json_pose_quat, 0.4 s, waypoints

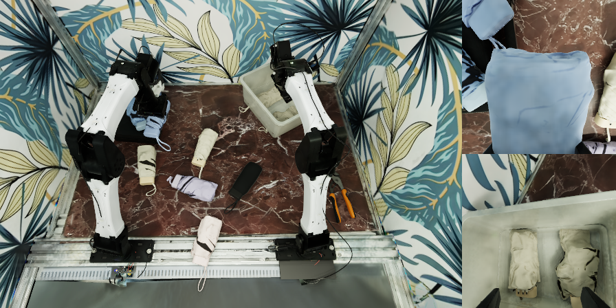R 543 -273 202, 53 -32 -79, -81 -48 -34, 70. L 442 209 161, 14 -4 -99, -16 -99 1, 49. Camera -98 -43 881, 47 -2 -88, -1 -100 1
{"right": {"position": [0.543, -0.273, 0.202], "rotation": [0.005, -0.796, 0.509, -0.326], "gripper": 0.070}, "left": {"position": [0.442, 0.209, 0.161], "rotation": [0.013, 0.994, -0.078, 0.070], "gripper": 0.049}}

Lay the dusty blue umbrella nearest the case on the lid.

{"right": {"gripper": 0.069}, "left": {"position": [0.471, 0.363, 0.160], "rotation": [-0.016, 0.982, 0.165, 0.088], "gripper": 0.006}}
